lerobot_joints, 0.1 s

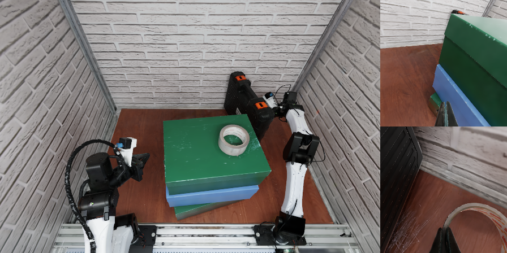R joints -14 154 145 -43 -31 -32, 646 -385 87, 63 36 -68, 48 -88 -2, 7. L joints 12 31 44 -40 43 3, 217 231 290, 78 -53 -34, -47 -85 25, 0. Camera -121 73 883, 63 -1 -78, 0 -100 1
{"right_j1.pos": -14.5, "right_j2.pos": 154.2, "right_j3.pos": 145.0, "right_j4.pos": -42.9, "right_j5.pos": -30.8, "right_j6.pos": -32.3, "right_grip.pos": 8, "left_j1.pos": 11.8, "left_j2.pos": 30.9, "left_j3.pos": 44.5, "left_j4.pos": -40.1, "left_j5.pos": 42.5, "left_j6.pos": 3.3, "left_grip.pos": 0}

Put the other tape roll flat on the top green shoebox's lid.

{"right_j1.pos": -14.5, "right_j2.pos": 153.8, "right_j3.pos": 144.7, "right_j4.pos": -43.0, "right_j5.pos": -30.9, "right_j6.pos": -32.5, "right_grip.pos": 0, "left_j1.pos": 11.8, "left_j2.pos": 30.9, "left_j3.pos": 44.5, "left_j4.pos": -40.1, "left_j5.pos": 42.5, "left_j6.pos": 3.3, "left_grip.pos": 0}
